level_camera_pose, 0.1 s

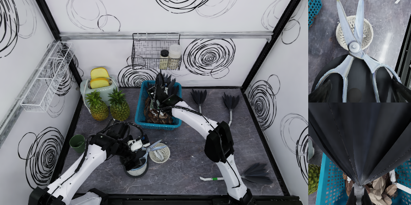R 22 758 611, -10 72 68, 97 24 -10, 10. L -83 782 318, 51 85 12, 33 -6 -94, 93. Camera 929, 0 78 63, 100 0 0
R505690403490572568597524490010 L479695329551585512533494406093

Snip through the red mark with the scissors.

R507700408495578562599513492000 L479695332550585516533499406094
